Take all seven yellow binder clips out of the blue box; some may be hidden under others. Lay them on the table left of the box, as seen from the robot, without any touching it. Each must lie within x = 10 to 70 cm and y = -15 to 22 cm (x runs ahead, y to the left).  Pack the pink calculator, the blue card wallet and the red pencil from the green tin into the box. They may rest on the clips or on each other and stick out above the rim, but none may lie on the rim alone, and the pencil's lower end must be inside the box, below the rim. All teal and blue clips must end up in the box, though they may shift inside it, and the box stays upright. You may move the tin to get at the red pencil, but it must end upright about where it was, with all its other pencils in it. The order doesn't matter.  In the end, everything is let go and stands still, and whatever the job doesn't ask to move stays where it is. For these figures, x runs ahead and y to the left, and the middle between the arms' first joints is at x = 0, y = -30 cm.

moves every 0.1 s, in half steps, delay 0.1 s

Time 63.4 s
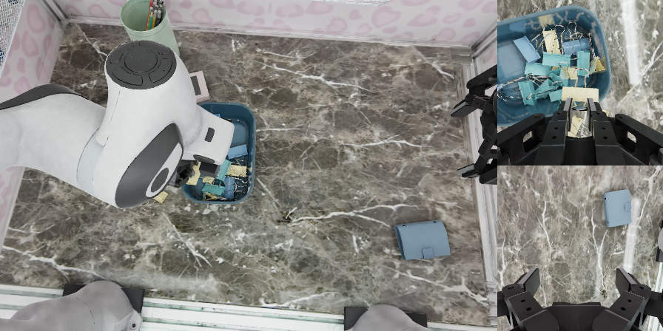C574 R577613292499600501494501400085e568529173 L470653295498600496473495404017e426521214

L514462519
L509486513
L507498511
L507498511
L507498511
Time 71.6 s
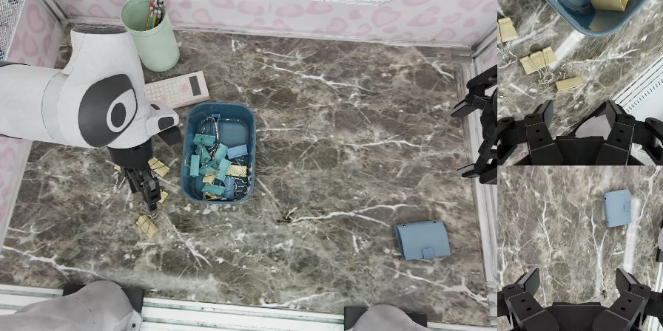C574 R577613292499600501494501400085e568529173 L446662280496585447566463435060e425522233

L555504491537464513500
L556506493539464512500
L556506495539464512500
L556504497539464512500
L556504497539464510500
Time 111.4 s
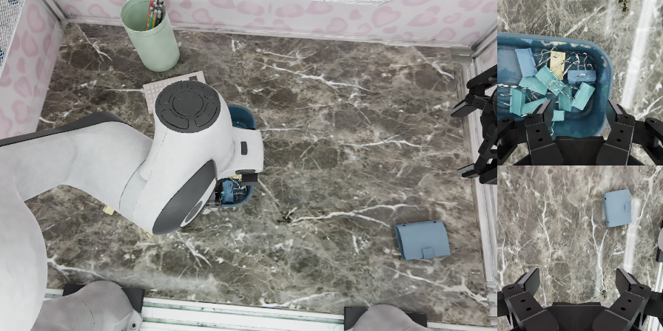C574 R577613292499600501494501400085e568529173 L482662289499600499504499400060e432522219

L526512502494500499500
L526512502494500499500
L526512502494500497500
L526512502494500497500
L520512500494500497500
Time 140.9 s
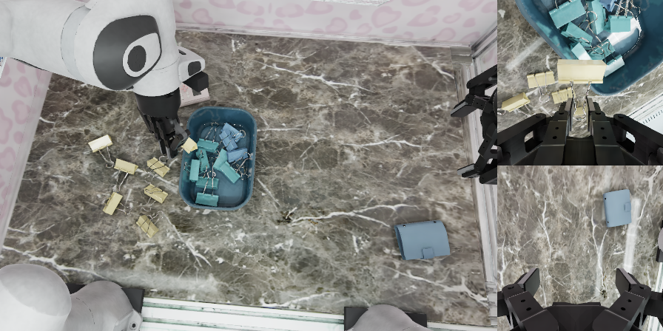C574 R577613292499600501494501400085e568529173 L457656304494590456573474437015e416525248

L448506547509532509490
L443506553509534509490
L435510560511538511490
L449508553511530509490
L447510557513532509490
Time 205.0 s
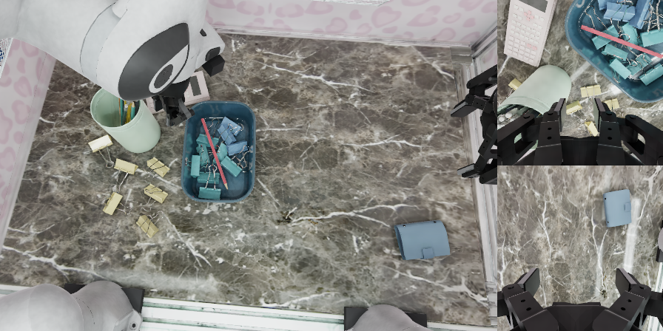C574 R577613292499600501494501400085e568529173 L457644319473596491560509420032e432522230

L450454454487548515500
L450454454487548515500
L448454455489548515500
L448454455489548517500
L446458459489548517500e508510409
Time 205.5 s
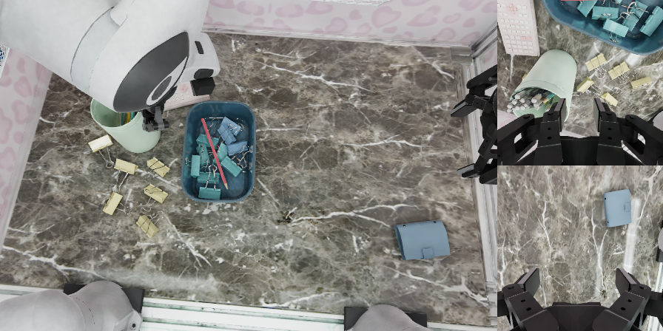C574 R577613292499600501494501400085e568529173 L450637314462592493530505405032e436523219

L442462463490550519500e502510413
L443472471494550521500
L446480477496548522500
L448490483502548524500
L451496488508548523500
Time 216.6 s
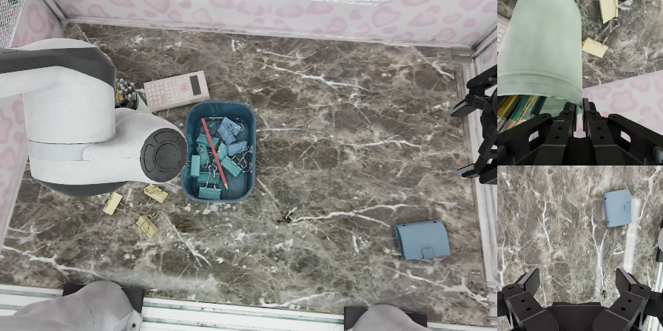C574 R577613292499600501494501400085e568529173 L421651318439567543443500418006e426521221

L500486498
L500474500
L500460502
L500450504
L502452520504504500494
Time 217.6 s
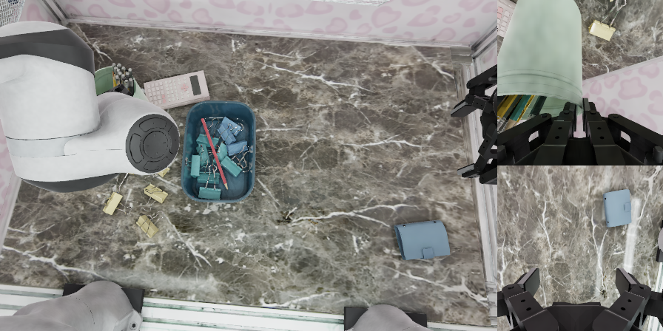C574 R577613292499600501494501400085e568529173 L422641323442566547437500423006e425521215

L512512607498522496494
L513518595496518496494
L511522603496518496494
L514524611496520496494
L513522597498516496494
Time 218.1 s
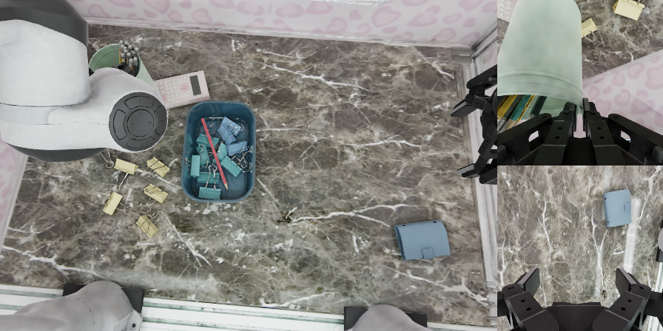C574 R577613292499600501494501400085e568529173 L423640336448565555427500431006e424521222

L512522605496518496494
L512522613496522496494
L511520599498518496494
L510522606498520496494
L512522611498522496494
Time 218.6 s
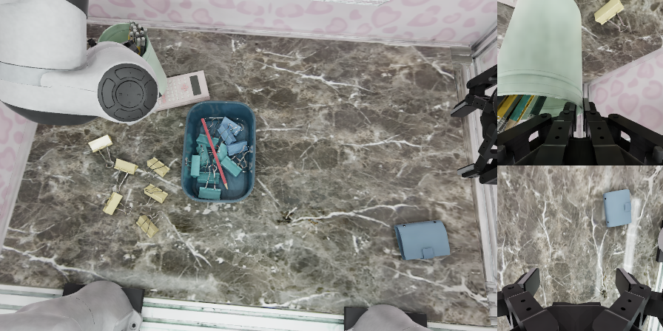C574 R577613292499600501494501400085e568529173 L424640350455565561420499441006e423522233

L511522597498518496494
L510524606497520494494
L510524612498522496494
L509524598498520496494
L506530592498516496494
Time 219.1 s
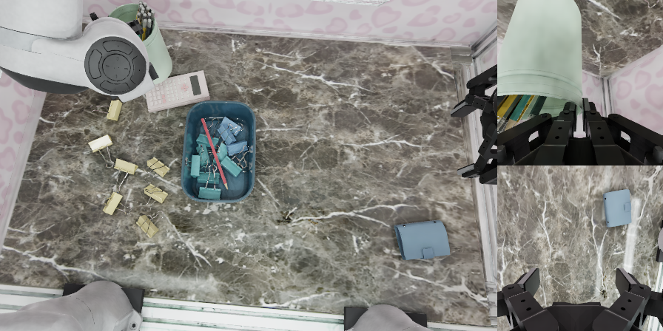C574 R577613292499600501494501400085e568529173 L426639363463565566413499451006e421524243

L506534586497514494494
L507542578497510494494
L507546572497506494494
L503542558498504496494
L503544552
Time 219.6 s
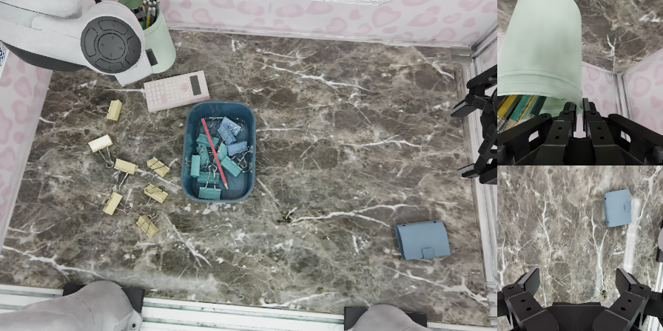C574 R577613292499600501494501400085e568529173 L427642373467566567410499457006e420527252

L502542546
L500540542
L499534538
L499534536
L499536534
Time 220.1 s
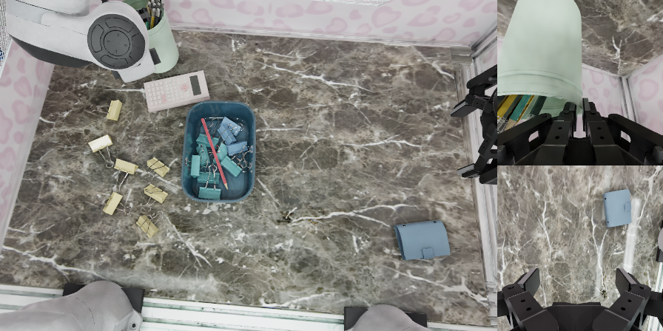C574 R577613292499600501494501400085e568529173 L428646376468567567409498458006e419529257

L497538532
L497540532501496494494
L497534530501496494494
L497528530503496494494
L499524530503496494494
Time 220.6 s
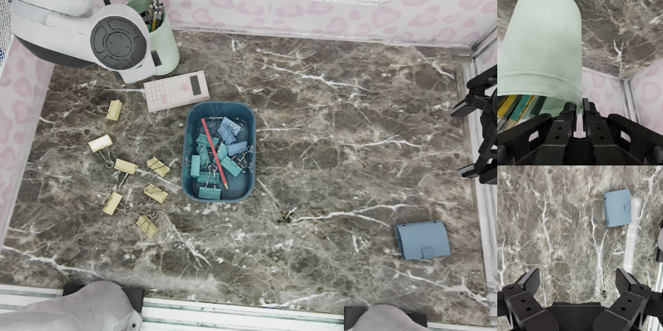C574 R577613292499600501494501400085e568529173 L428648376468567567409497459006e419530259

L499520528503496494494
L499520528503496494494
L499520528503496494494
L498522524504496496494
L498520518
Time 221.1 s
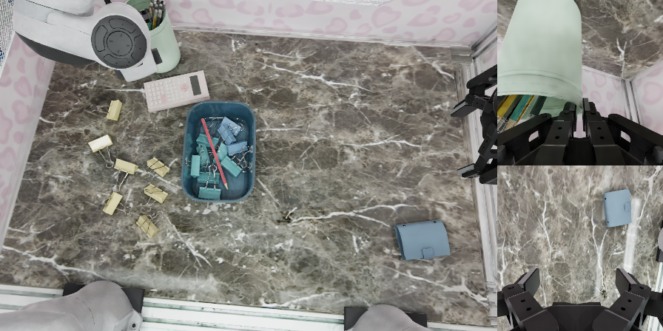C574 R577613292499600501494501400085e568529173 L428649378468567567409499458006e419531261

L499514510
L502504502
L501504494
L503504490
L503504490
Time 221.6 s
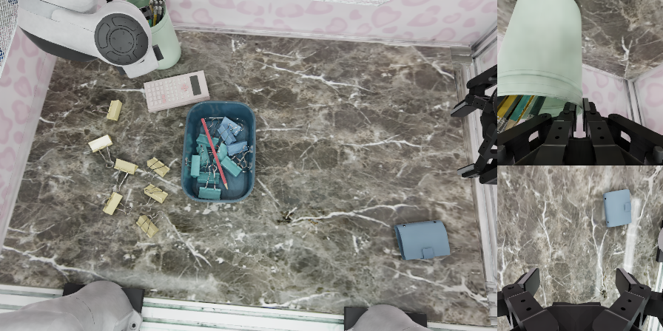C574 R577613292499600501494501400085e568529173 L427651381468566568410500457007e418533264

L501504490
L501504490
L501504490
L501504490
L501504490
L501504490
L501504490
L499504490498500498526
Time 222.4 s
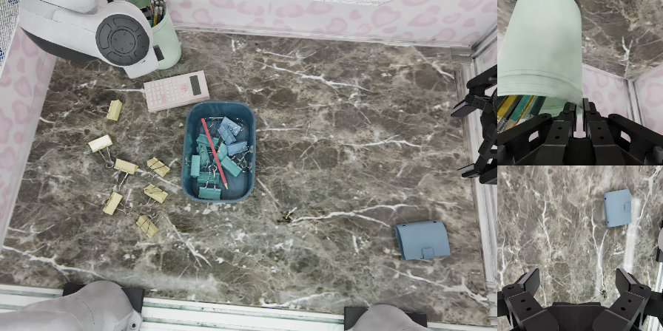C574 R577613292499600501494501400085e568529173 L427651381468566568410500457007e418533264

L499504490498500498526
L501504490498500498525
L498496498498500500514
L497486508
L497484510
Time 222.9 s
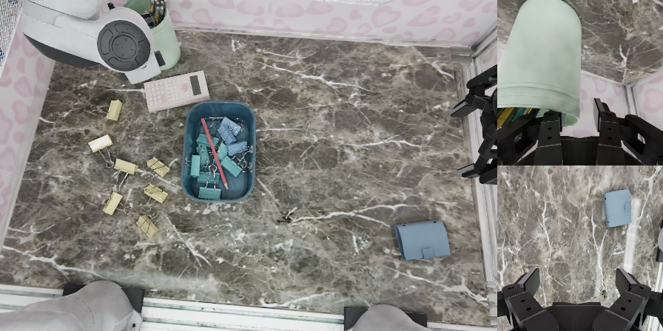C574 R577613292499600501494501400085e568529173 L428653379468568567410500457032e418533264

L497484510
L497484510
L497486510
L499488510
L501492508
L501496506
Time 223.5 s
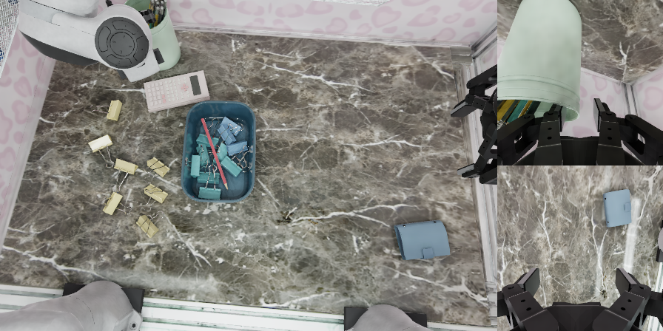C574 R577613292499600501494501400085e568529173 L427652380468567567410501457032e418532263

R504524496499498488500 L507474489
R505546491500496474500 L512450475
R507548493500496474500 L512450473
R509566491501496464500 L512448457500494496500
R517580490502496456500 L511458441499486492500
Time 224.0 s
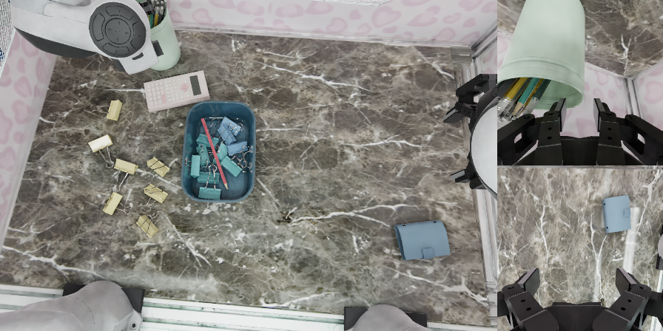C574 R576618291507600500497500400085e567529173 L429646380469568567410501457032e419530260

R518564494503496462500 L507474445497488494500
R517574492500496460500 L505488439495480488500
R519580492500494456500 L502498434494472482500
R518564498501496464500 L501504446495476486500
R516574497501496462500 L501506442495474484500
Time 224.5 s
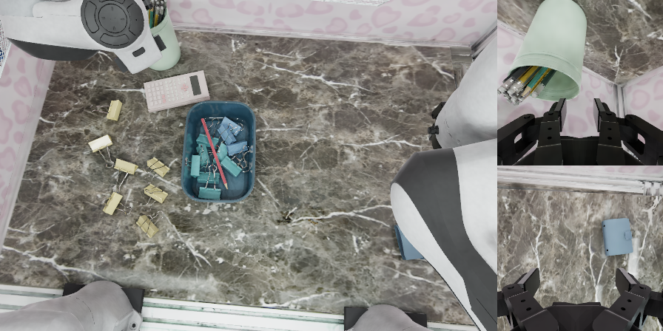C574 R578630288531595501501501400085e562529175 L430641373468572562416508447032e420526252

R516580497500494456500 L500506436494468480500
R514566501501496466500 L499506446495474486500
R510576499499494464500 L497506444495472484500
R510584499498494460500 L499508440492468481500
R508568501499496468500 L497508448495474486500
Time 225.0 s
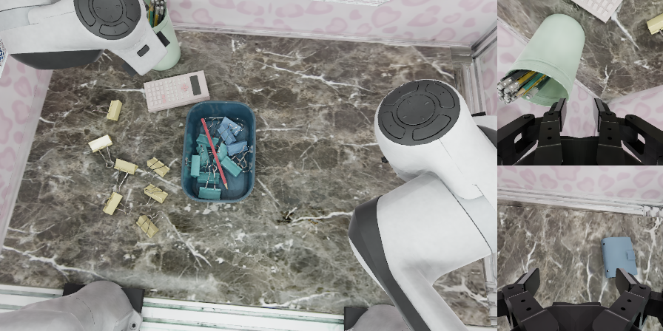C574 R580641286554584503505501400085e557526183 L431641366468578554428517432032e421525247

R502580496499494466500 L497514446493472485540
R501586494499492462500 L499518444492468483540
R503594486498492456500 L501526444492462477540
R498600474496494454500 L501530444492460477540
R489602463495496466500 L501532450492460477528
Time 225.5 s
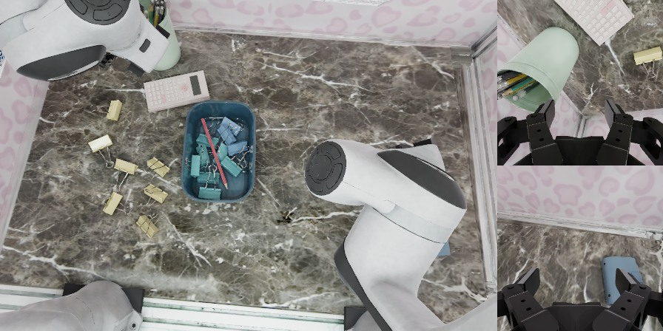C574 R584653283576564508510500401085e553524202 L432643359471585544446523419063e421524244

R478602460496498480500 L502534454492462479516
R476596460495500492500 L502532460492466481500
R477584450 L503532464494466482500
R480574440 L503536468494468482500
R482566431 L505540469494468482500
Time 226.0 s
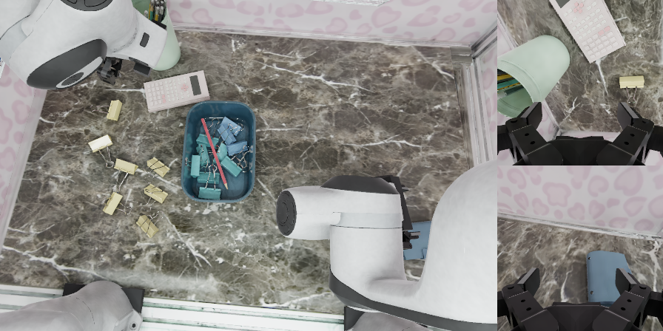C574 R583668273585553508511496401085e563525233 L432647355476591535466526409085e421524244

R487548447 L504536474495474486500
R490546439 L506546475494470480500
R492546432 L510556475492462475500
R495536448 L512566473489458471500
R497528466 L512572473489454469500
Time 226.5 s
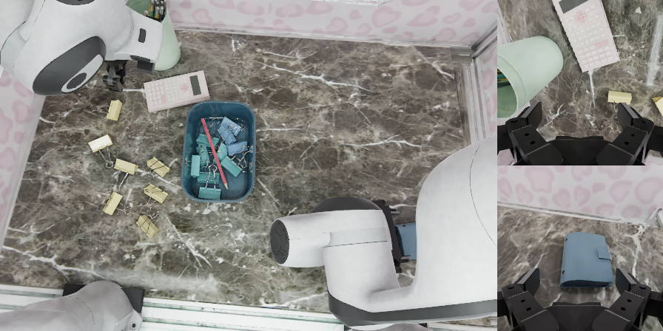C574 R581676261584553507511496401085e567529244 L433651352482594528486526405085e421524245

R497518486 L514576475489454469500
R500512498 L514576477489454469500
R500510502 L516578480489456471500
R500510502 L516578482489462473500
R498510500 L515570487492470479500
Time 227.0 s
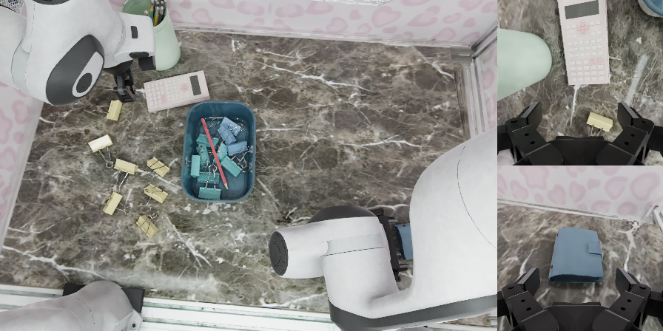C574 R581678259584553507511496401085e567531248 L433660349494598521515521403085e419526251

R496508498 L515564491493480487500
R496506498 L515556493495486492500
R496502502 L516550495496490496500
R498500504 L514546499496494498500
R498498504 L512544499496496500500
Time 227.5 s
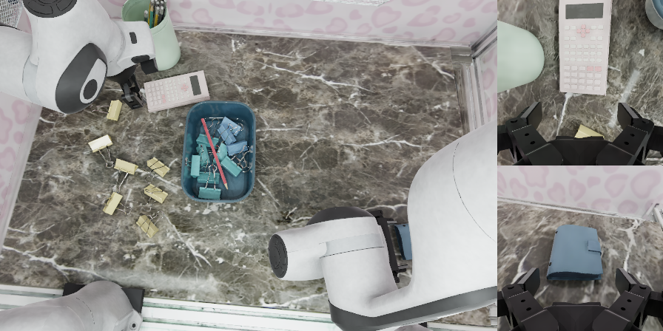C574 R581679258584553508512496401085e568532250 L434667349499598519526518405085e418529256

L510542503
L511542505
L511542505
L511536505
L508532503
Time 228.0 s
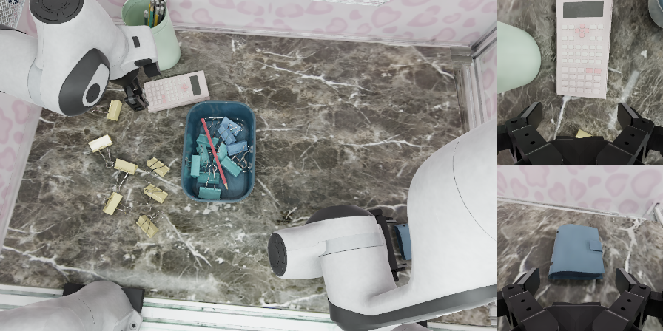C574 R581679258584553508511496401085e568532250 L434671349500598518526518405085e417530259

L508528501
L508524501
L508524499
L508524499
L508522499
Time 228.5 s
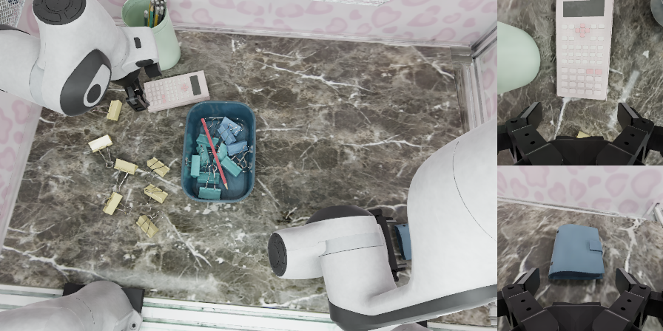C574 R581679258584553508511496401085e568532250 L435672349499598518526518405085e417531261

L506516501
L502510502
hold
hold
L498494498
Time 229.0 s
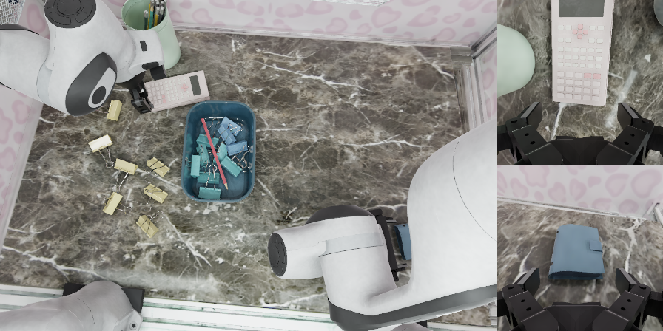C574 R581679258584553508511496401085e568532250 L436675349499599517527516405085e417532264

L500494498
L500494498
L500494496
L500494496
L500494496
L500494496
L500494496
R516506503 L496508500502504498500
R529512505 L494520505502506496500
R537518505 L494538505502506496500
R537522505 L494558503500506496500
R532524501 L496574500498506498500
R524526498 L500580500
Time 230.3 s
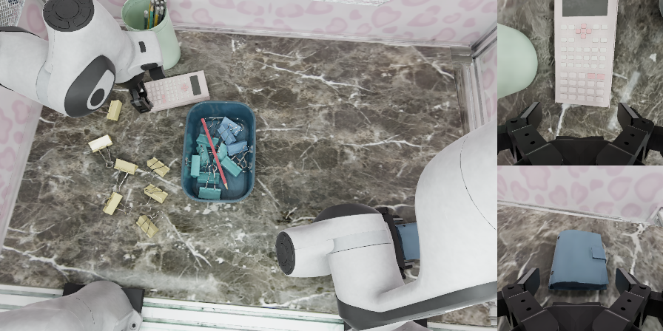C574 R585679260585552508512496401085e569533251 L435677350500598518526518405085e417534265

R516526495 L502564504
R513530493 L507544507
R515534493 L505526512
R517538490 L501518516
R517540488501504506500 L498514518
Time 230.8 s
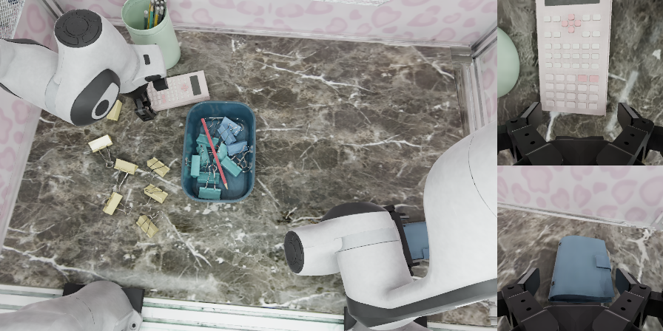C574 R589680261585551510514496401085e570533252 L435684349501598517524517404085e417537270

R511536487501504506500 L497516516
R505532488501504506500 L497518516
R501528488500504504500 L497520516
R499526490502504504500 L497524516494500499500
R499526490502504504500 L497526514490500497500
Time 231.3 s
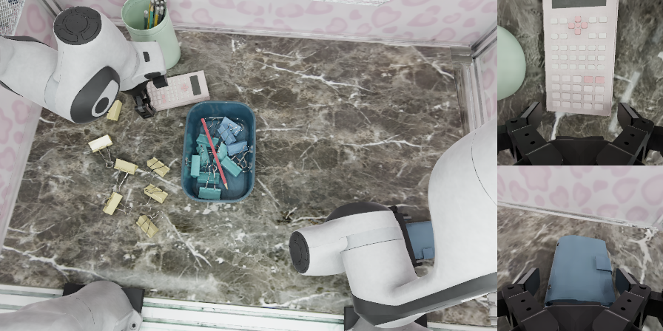C574 R591682261585551509514495401085e572535254 L435684351501598518525518405085e417537271

R501524492502504504500 L497528514486502495500
R501522490 L497526512483502493500
R499518492 L499526512481502492500
R498512498 L501526510479504492500
R498506502 L505526510479504492500
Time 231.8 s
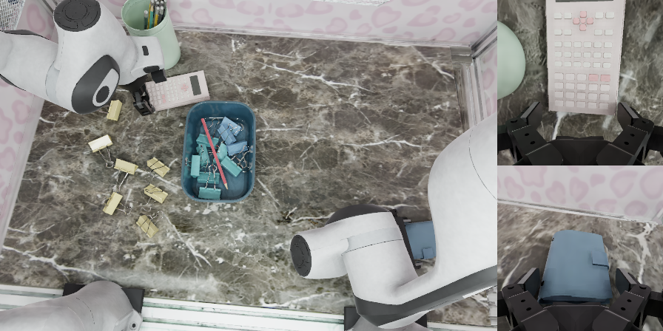C574 R591684259585552509513497401085e573537257 L434685352501599512526511404085e414539272

R498502504 L509528507479504490500
R500498504 L509526507483504491500
R502494504 L509524507489504491500
R502494502 L509522505491504493500
R502494502 L508520503493502493500
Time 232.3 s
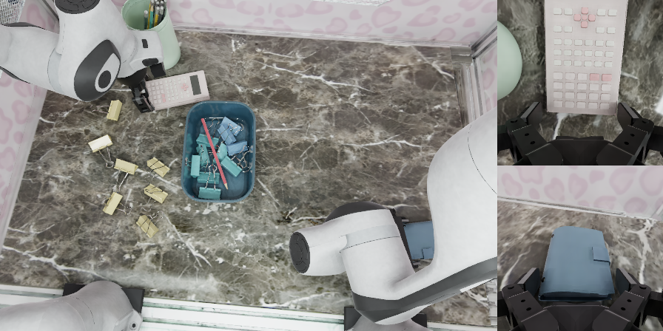C574 R591686259584553508511496401085e574538259 L434686352502600504525504403085e411541274

R502494502 L508516501493502493500
R502494502 L508516501493502493500
R502494502 L506514503495504494500
R502494502 L504510504498504496500
R502494502 L502506502
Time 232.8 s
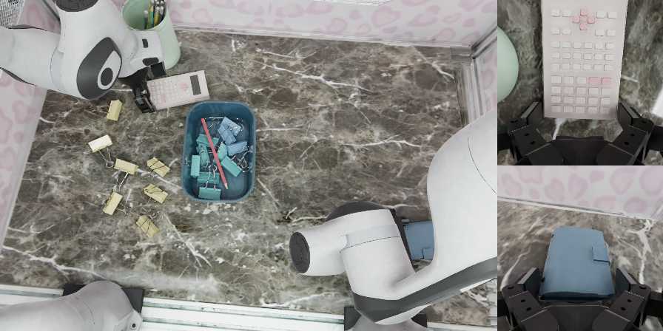C574 R591686260585553508511496401085e574538259 L434688352504600502525501403085e411542276

R502494502
R502494502
R502494502 L500496498
R502494502 L500496498
R502496502 L498496498
R500496500 L498496498
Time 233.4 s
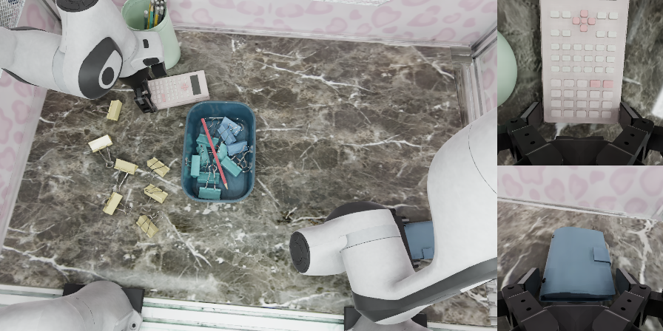C574 R591685260585553508511497401085e574538258 L435689353505600501524500403085e410543277

L498496498
L498496498
L498496498
L498496498
R496502498 L498496498
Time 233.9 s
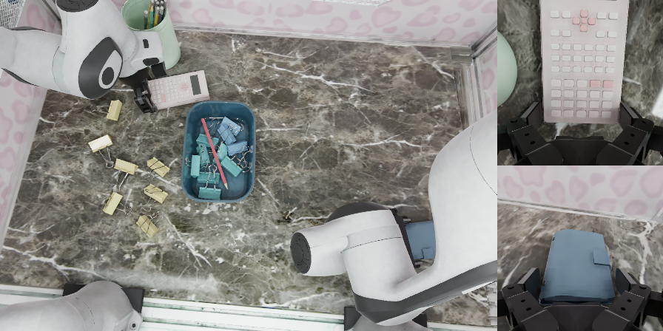C574 R592685260585552508512497401085e574537258 L435689353505600501524500403085e410543277

R496502498500500502460 L498496498500500500460
R496502500500500502460 L498496498500500500460
R496500500500500502460 L498496498500500500460
R498502500500502502460 L500500496500500500460
R500502500500502500460 L500500496500500500460
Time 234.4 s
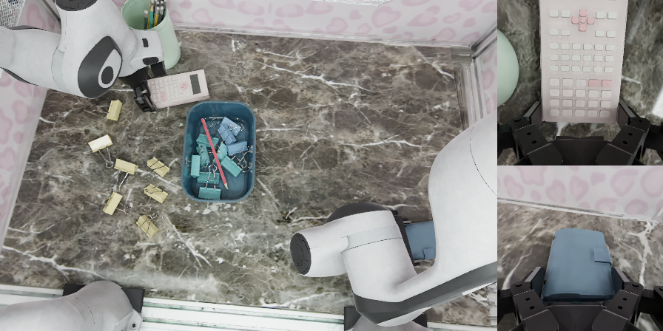C574 R591685260585553509512497401075e574537257 L435688353505600501524500403080e410543276

R500502500500502500460 L500500498500500500460
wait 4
R495480509 L501478492
R489460517 L503456488
R481442532500500500490 L506432481
R476426544500496498490 L508414477
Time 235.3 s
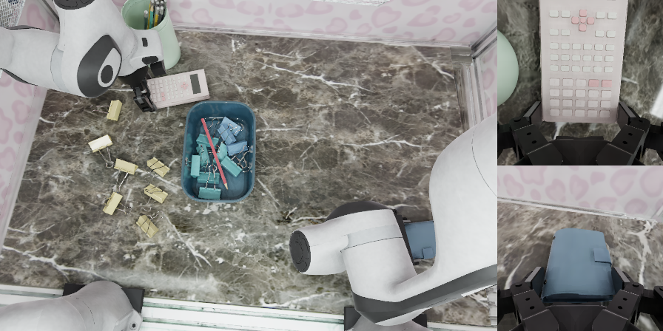C574 R590684261584554508512496401075e572535254 L435686352506600501524500403080e410541274

R473418559502494498490 L511402469
R472418565502492496490 L513396463
R473426561502492496490 L513406463
R477436552502494496490 L511416465
R485458530 L506444475
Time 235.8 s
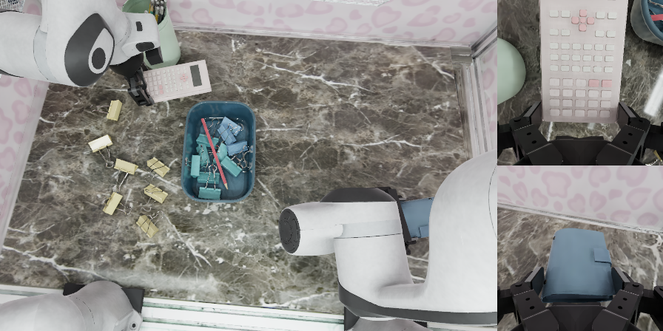C574 R584672272583554512517497401075e565526237 L438670348506600501524499403080e413532263

R493476511 L501470486
R498490496 L497488492
R499496490
R499496490
R499496490
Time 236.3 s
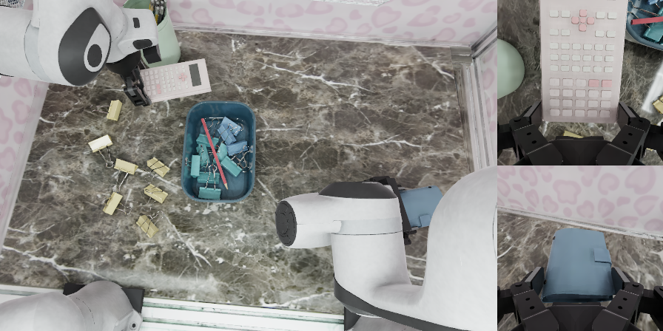C574 R582668276583553514518498402075e562524231 L439665345505600501524500403080e415529257

R499496492 L502498504
R502496496 L502498504
R502496498 L502498504
R504494500 L500498504
R504496500 L500498504
